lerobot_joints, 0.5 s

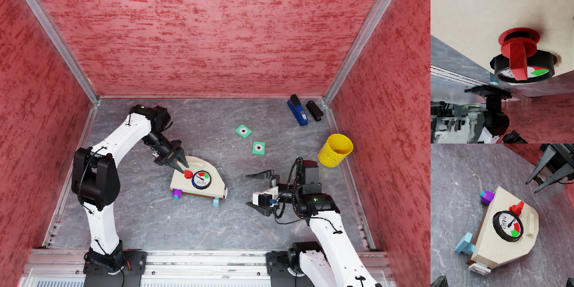R joints 4 52 31 -28 -64 -82, 194 -141 187, 23 91 -35, 83 1 55, 80. L joints -19 118 99 -85 44 -70, 291 81 149, -39 -60 -70, 84 -55 0, 23. Camera -83 -38 924, 52 1 -85, 1 -100 -1
{"right_j1.pos": 4.1, "right_j2.pos": 52.4, "right_j3.pos": 30.9, "right_j4.pos": -27.6, "right_j5.pos": -63.8, "right_j6.pos": -82.0, "right_grip.pos": 84, "left_j1.pos": -18.6, "left_j2.pos": 117.8, "left_j3.pos": 99.4, "left_j4.pos": -84.9, "left_j5.pos": 43.9, "left_j6.pos": -70.4, "left_grip.pos": 24}

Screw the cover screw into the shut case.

{"right_j1.pos": 4.1, "right_j2.pos": 52.4, "right_j3.pos": 30.9, "right_j4.pos": -27.6, "right_j5.pos": -63.8, "right_j6.pos": -82.0, "right_grip.pos": 84, "left_j1.pos": -27.6, "left_j2.pos": 112.4, "left_j3.pos": 101.6, "left_j4.pos": -78.6, "left_j5.pos": 19.1, "left_j6.pos": -92.9, "left_grip.pos": 27}
